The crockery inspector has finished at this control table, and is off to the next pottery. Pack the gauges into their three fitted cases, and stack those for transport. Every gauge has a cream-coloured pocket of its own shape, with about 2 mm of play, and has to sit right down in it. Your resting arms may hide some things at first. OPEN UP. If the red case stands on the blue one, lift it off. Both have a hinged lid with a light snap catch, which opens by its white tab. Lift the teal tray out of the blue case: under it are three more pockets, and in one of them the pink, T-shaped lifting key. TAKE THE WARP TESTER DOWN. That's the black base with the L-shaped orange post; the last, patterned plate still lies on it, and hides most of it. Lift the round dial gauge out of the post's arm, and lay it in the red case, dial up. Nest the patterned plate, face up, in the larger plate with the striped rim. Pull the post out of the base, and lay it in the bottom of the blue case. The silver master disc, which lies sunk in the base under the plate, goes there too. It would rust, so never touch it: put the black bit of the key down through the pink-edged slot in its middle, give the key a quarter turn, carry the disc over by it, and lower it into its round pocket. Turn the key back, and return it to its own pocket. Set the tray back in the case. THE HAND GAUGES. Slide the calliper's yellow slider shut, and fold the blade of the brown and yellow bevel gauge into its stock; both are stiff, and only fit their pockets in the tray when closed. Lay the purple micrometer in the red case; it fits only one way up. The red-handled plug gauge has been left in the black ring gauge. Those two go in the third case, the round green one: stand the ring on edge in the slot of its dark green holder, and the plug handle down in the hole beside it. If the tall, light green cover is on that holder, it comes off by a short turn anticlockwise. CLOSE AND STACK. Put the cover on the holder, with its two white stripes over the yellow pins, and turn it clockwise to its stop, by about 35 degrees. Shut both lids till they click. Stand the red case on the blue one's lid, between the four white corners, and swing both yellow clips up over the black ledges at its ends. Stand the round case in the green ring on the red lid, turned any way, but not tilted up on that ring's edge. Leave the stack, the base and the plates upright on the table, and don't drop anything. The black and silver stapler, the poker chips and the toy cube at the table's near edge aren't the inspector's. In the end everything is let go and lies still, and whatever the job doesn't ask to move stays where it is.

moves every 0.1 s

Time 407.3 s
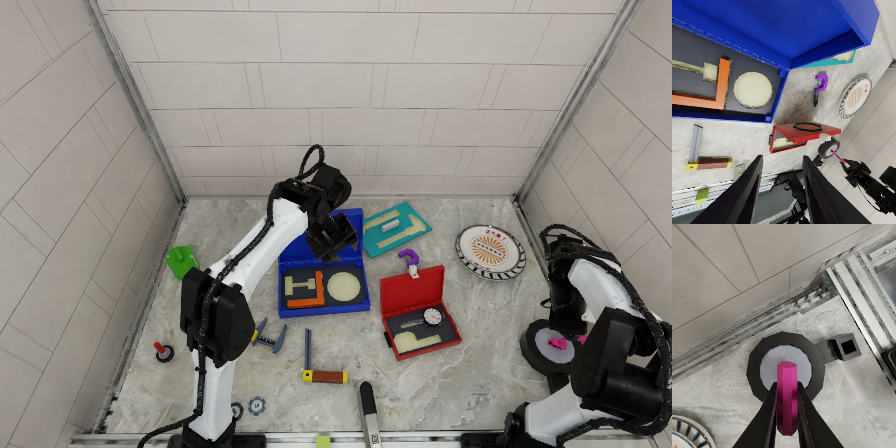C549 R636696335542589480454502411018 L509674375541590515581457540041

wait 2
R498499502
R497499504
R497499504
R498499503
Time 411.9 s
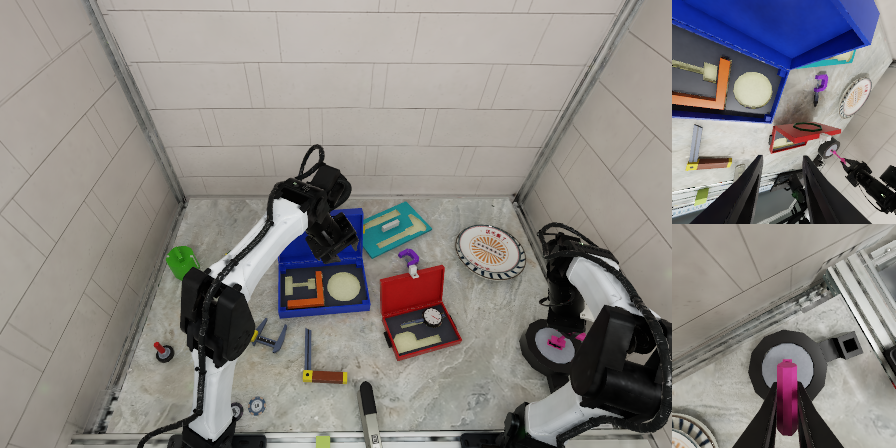C549 R636696336542588480454502411018 L509674375541590515581457540041

R499500498
R499500498
R499500498
R499500498
R499501498
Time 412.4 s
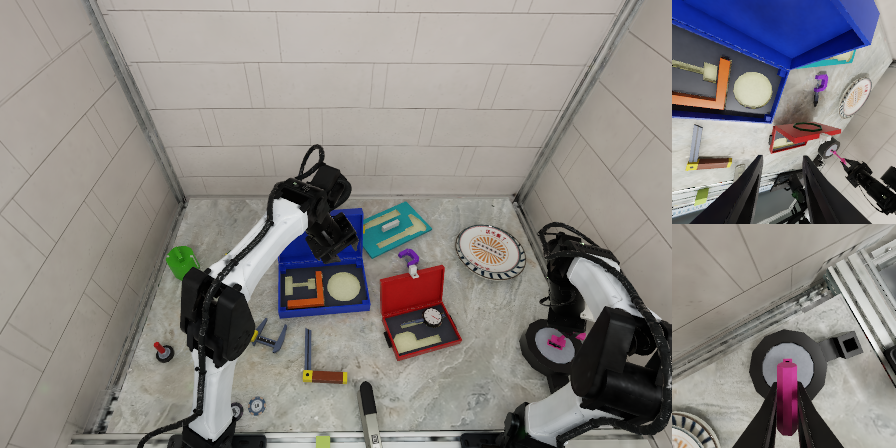C549 R636696336542589481454503411018 L509674375541590515581457540041

R499501498
R499502498
R499503498
R500502498
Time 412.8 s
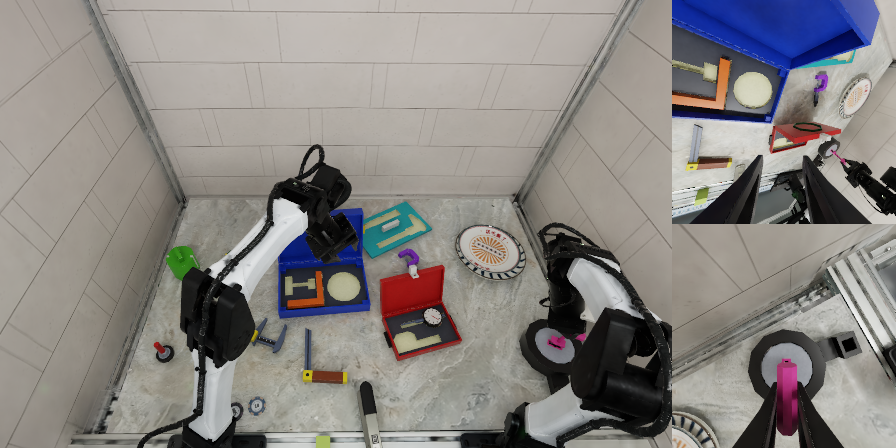C549 R635696336542589481454502411018 L509674375541590515581457540041

hold
hold
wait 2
R500503502
R501506503
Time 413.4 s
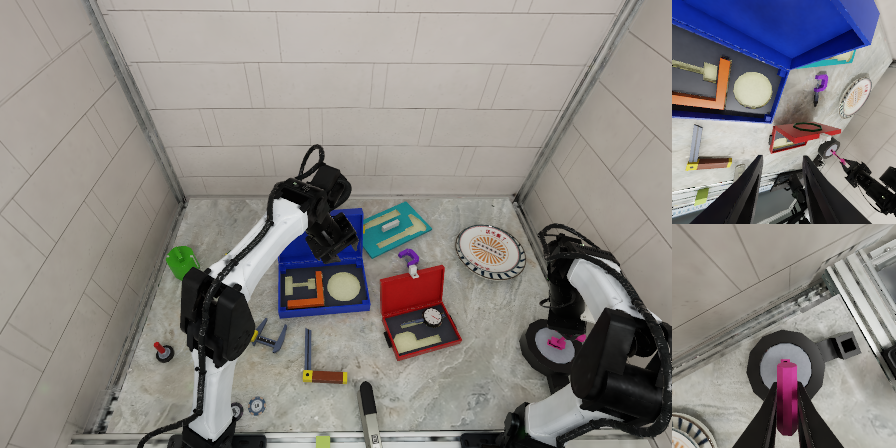C549 R635696335542589480454502411018 L509674375541590515581457540041

R501508504
R501510503
R501511501
R500511500
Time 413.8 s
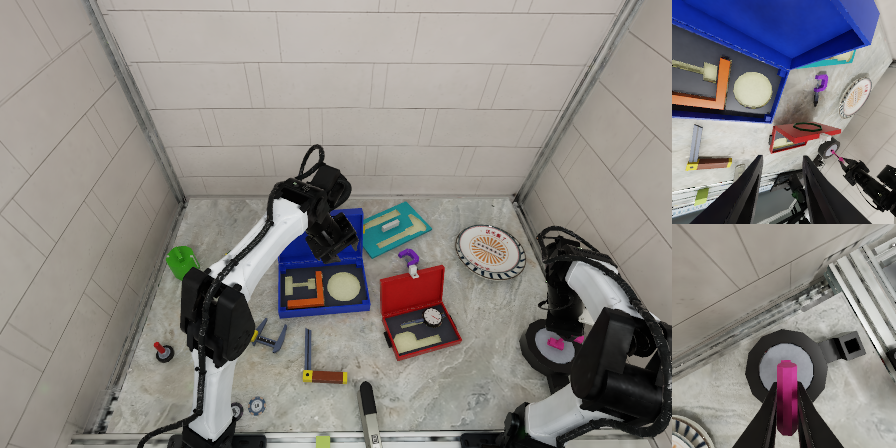C549 R635698335542589481454503411018 L509674375541590515581457540041

R500508500
R500505500
R500504500
R501503500
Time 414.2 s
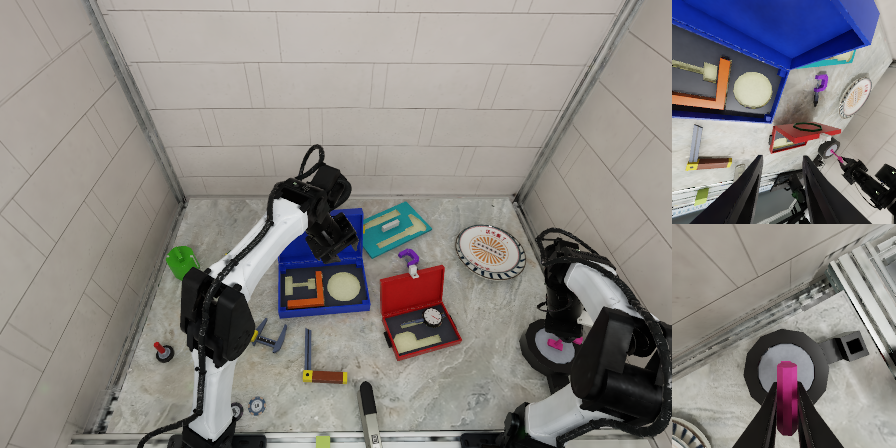C549 R635700335542589481454503411018 L509674375541590515581457540041

R501503500
R500502500
R500502500
R500502500
R500502500
R500502500
R500502500
R500502501
R500502500
R500502500
hold
R502501503499492500500
R503500506500483500500
R503500506500476500500
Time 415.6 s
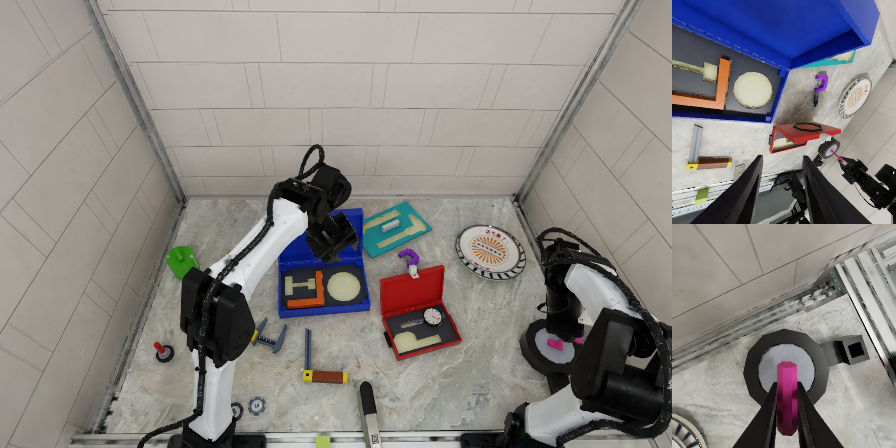C549 R636700336543589484462502408018 L509674375541590515581457540041

R503499506501473499500
R503499507501471499500
R502499507501470500500
R502499506501469500500
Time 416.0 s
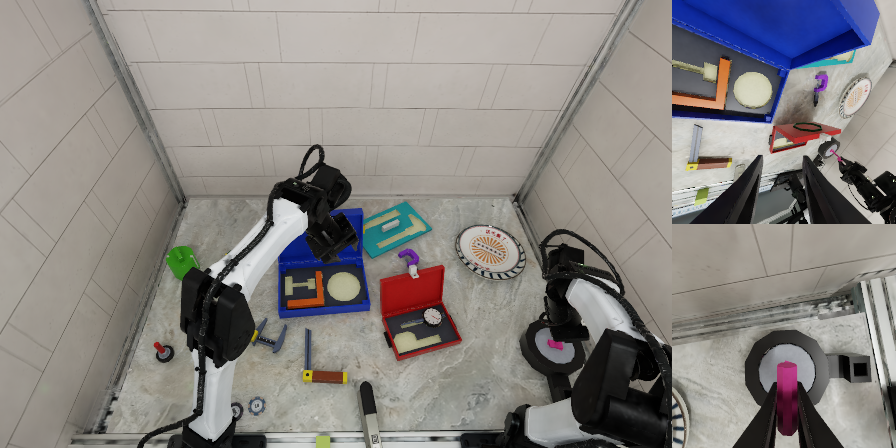C549 R636700336546589494484501401018 L509674375541590515581457540041

R501499506501469500500
R500499506501469500500
R499499507501469500500
R499499507501468500500
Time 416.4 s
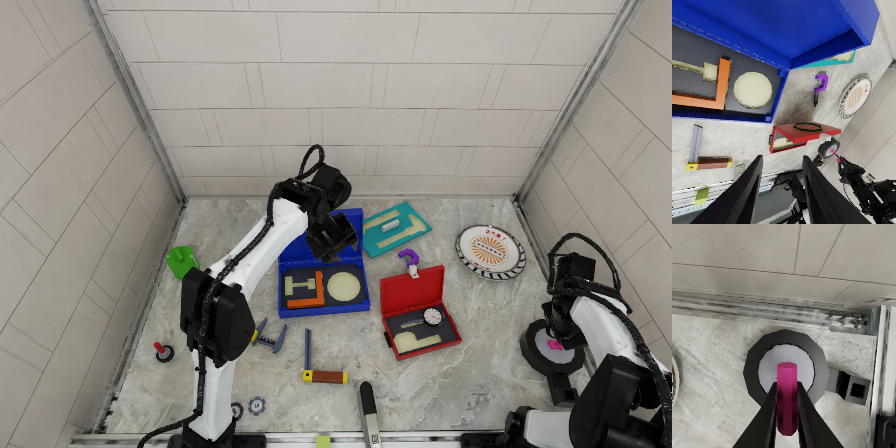C549 R636700336545589508516501401018 L509674375541590515581457540041

R498499507502468500500
R497499507502467500500
R497499507502467500500
R496499507501466500500
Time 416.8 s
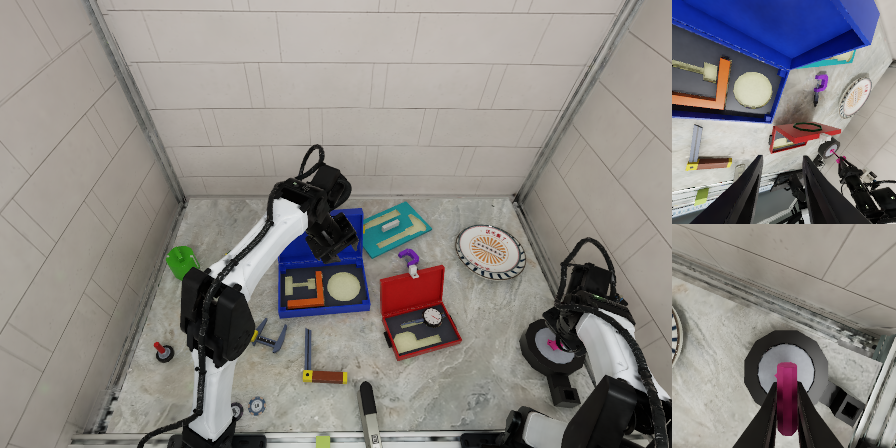C549 R636700336540589521543502410018 L509674375541590515581457540041

R495500507501466500500
R495500506501466500500
R494500506502466500500
R493500505502466500500
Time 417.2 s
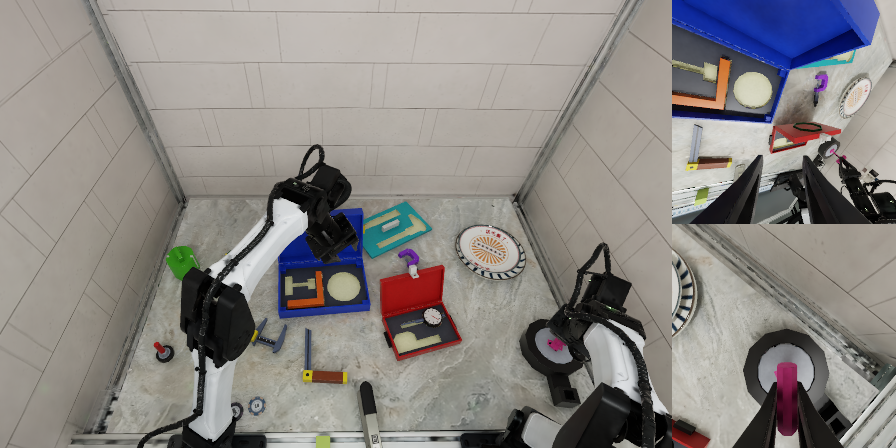C549 R636700336533590530565502424018 L509674375541590515581457540041

R493500505502465500500
R495500503502469500500
R497500501501472500500
R497501502501480500500
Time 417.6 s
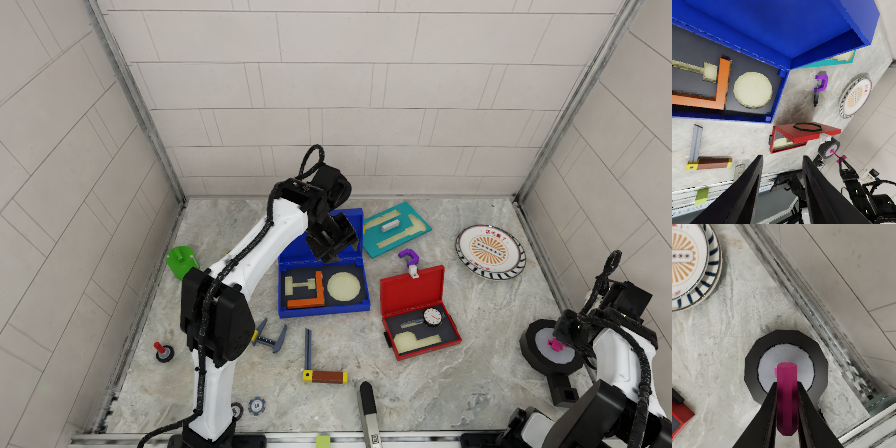C549 R636700336521589540584504446018 L509674375541590515581457540041

R497500502501487499500
R497500502500492499500
R498500501500495500500
R498500501500497500500
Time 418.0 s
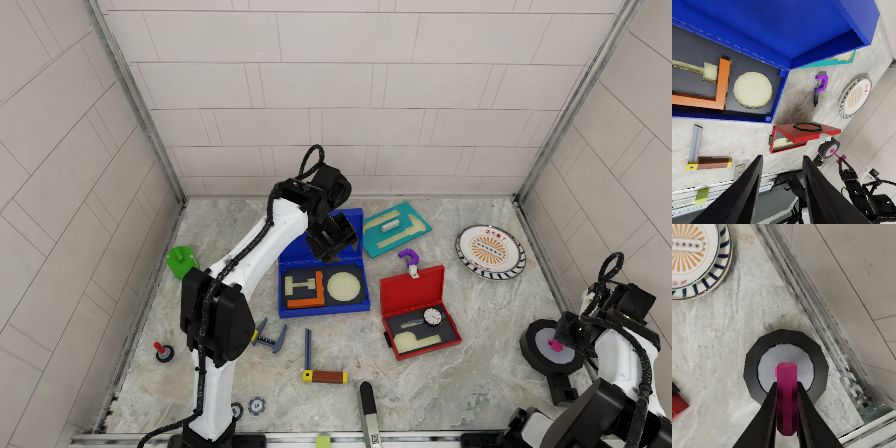C549 R636700336520589541588502453018 L509674375541590515581457540041

hold
hold
hold
hold
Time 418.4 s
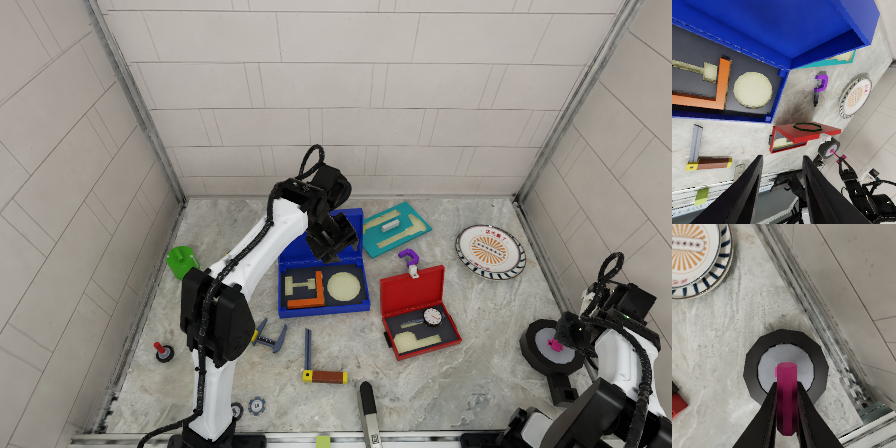C549 R636700336520589541588502453018 L509674375541590515581457540041

R497497500500499502500 L486500495501501499500
R496493498 L472499490502502499500
R496493498 L473496490502502499500
R496490498 L470484490505503497500
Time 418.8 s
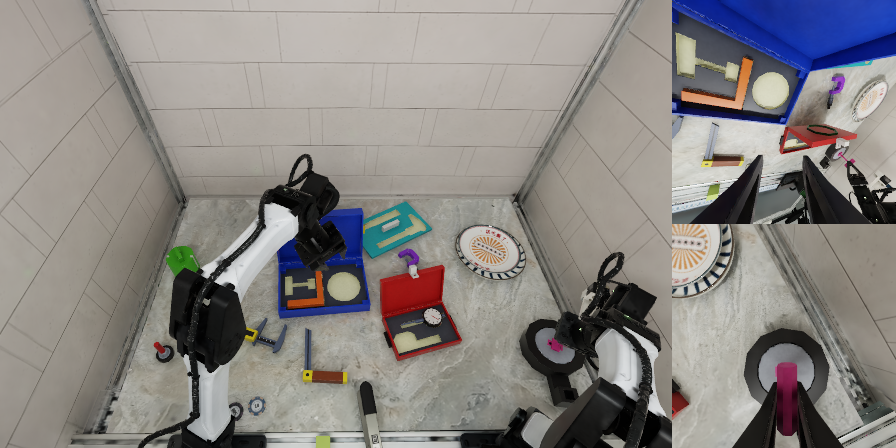C549 R635700336519589541589503454018 L501679372538592512581461543041

R497487498 L471479488507505496500
R497483499 L464485480505506496500
R497484499 L472487485504505497500
R498482499 L472488486504505497500
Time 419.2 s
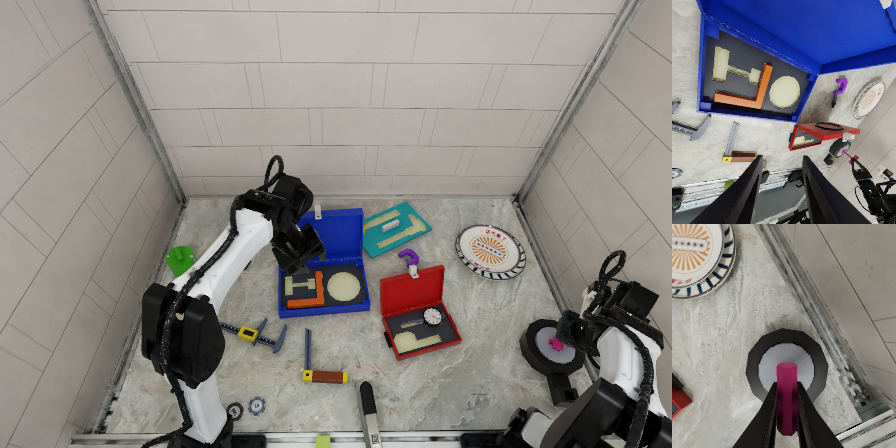C549 R635698336518590541589503454018 L490677369539591514581459541041

R498482499 L472489484503505497500
R498480499 L465492478501505497500
R498481499 L472490482502504497500
R497481498 L472490480501505498500
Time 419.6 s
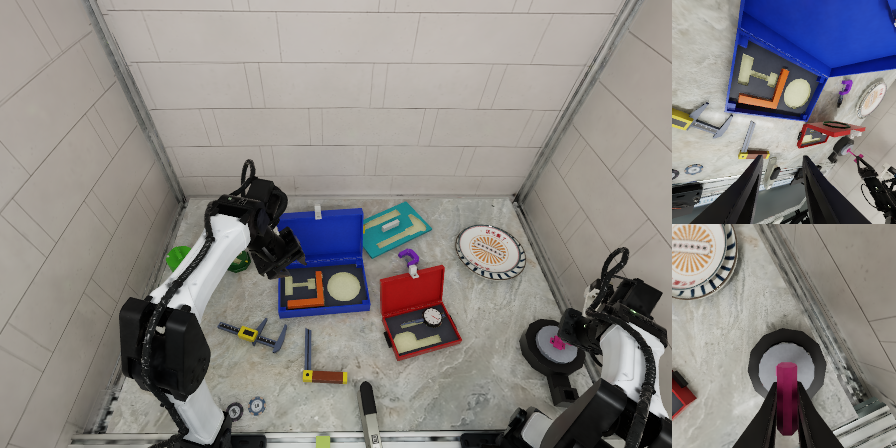C549 R635696336518590540589503454018 L479676365539591515581458541041

R497481499 L471492478501506498500
R498478499 L465493474500506498500
R501478503503500498500 L472493478500505498500
R494475514504502497500 L473492478501505498500
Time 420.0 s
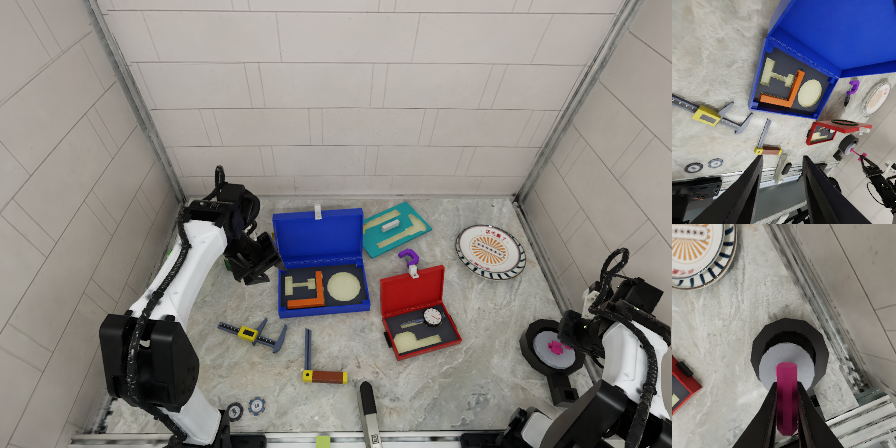C549 R633696333514592535588504453018 L468675361539591515582459541041

R487472525506505495500 L472493478500505497500
R487471527508506495500 L477495478500505497500
R484469530509506495500 L475494482500502498500
R482467530509507495500 L478494483501501498500
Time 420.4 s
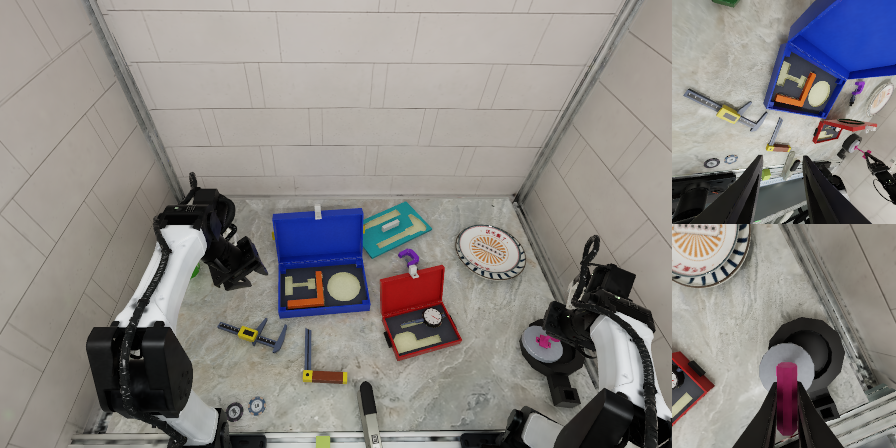C549 R625694338515593533589502454018 L458675358539591515581459541041

R483466530509506495500 L481494485
R479465532510505496500 L488494487
R479466531510506496500 L499494490500502497500
R479467530510505497500 L505494491500503497500
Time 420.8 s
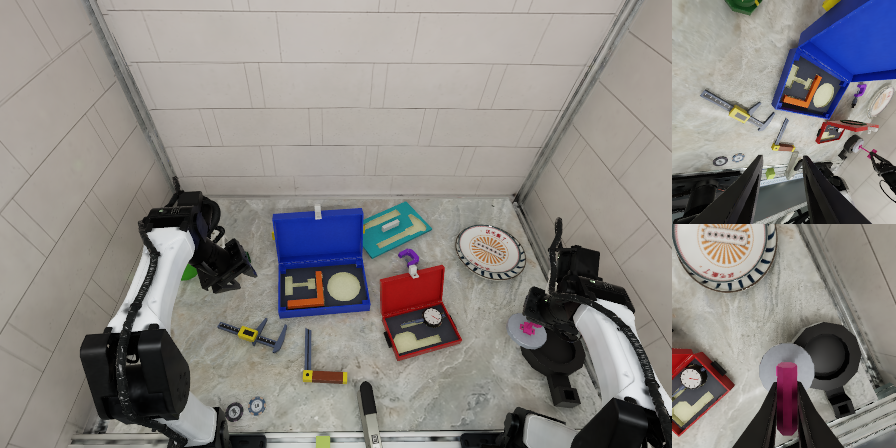C549 R616690345516593533589500455018 L453675357538591516581459542041

R477465531510504498500 L506494492500503497500
R476463531510505498500 L505494492500503497500
R477464529510504497500 L505494492500502497500
R474463529510504498500 L504495494501502497500
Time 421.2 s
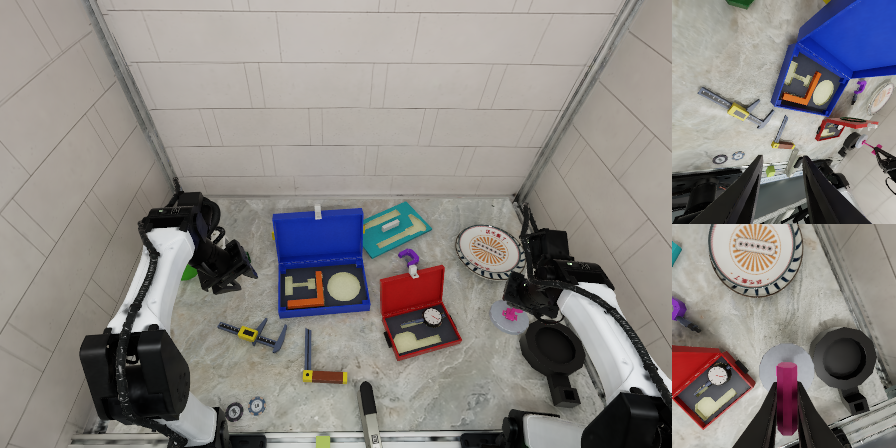C549 R606686351516593533590500457018 L454674356540591515581458541041

R474463527510504498500 L503496495
R476465526510504499500 L502499497
R473464526510504499500 L500501499
R472463526510504499500
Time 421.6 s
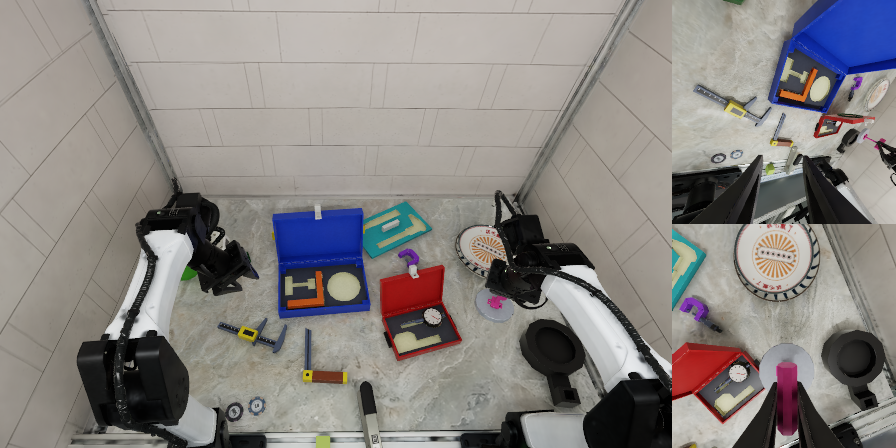C549 R596681356517593533591498459018 L455673354541590515581456540041

R473464525510504499500 L499502501
R471464524510504500500 L499502501
R471464523509504500500 L499501501
R473465522509504500500
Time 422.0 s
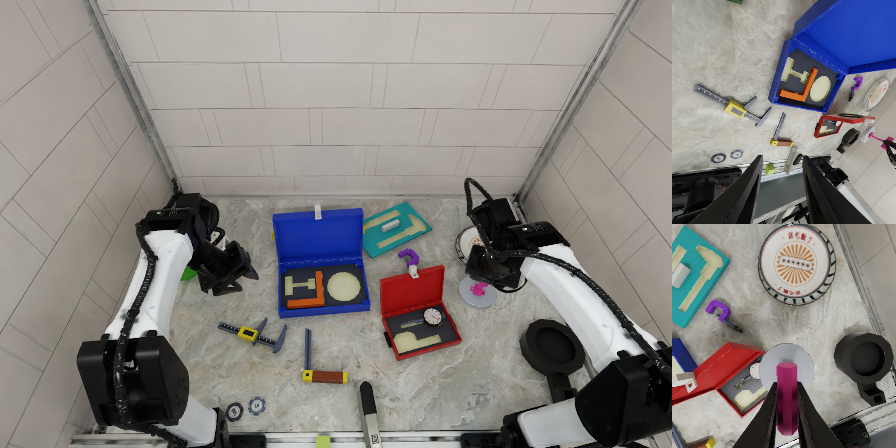C549 R586676362517592534592498460018 L455673354541590515581456540041

R471465522509503500500
R469466520509503500500
R471467518509503500500
R469468518509503501500
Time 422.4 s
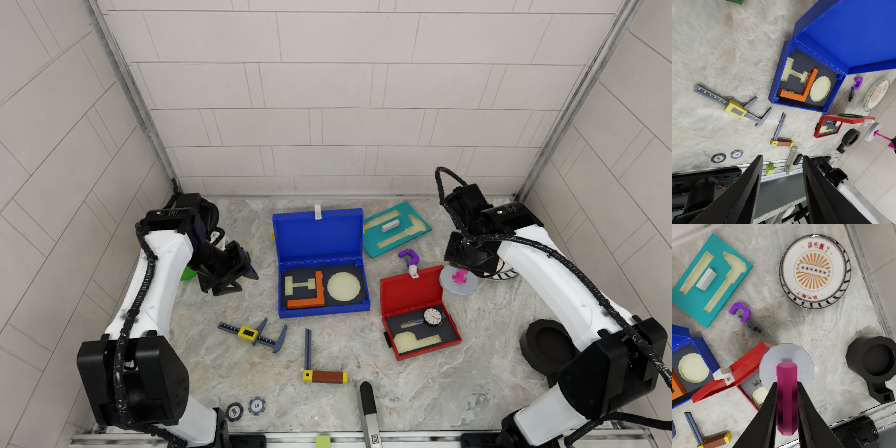C549 R575672367517592535592498462018 L455673354541590515581456540041

R468468518508504500500
R471469517508504500500
R468471517509503501500
R468473514508503501500
